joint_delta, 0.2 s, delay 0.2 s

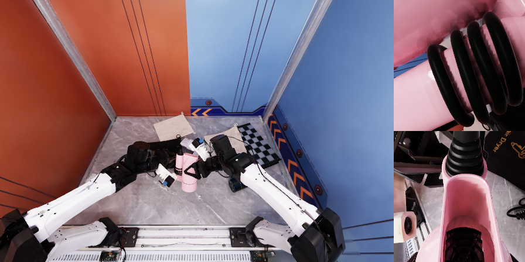R joints 32 74 59 -32 -40 6, 226 -35 213, 11 82 -57, 70 -47 -54, 65. L joints -34 71 47 -10 19 105, 281 49 193, 48 -71 -52, -24 46 -85, 52. Camera -55 -63 793, 65 0 -76, 0 -100 -1

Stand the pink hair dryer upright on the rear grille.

R500502499522501497458 L473515498475475488501
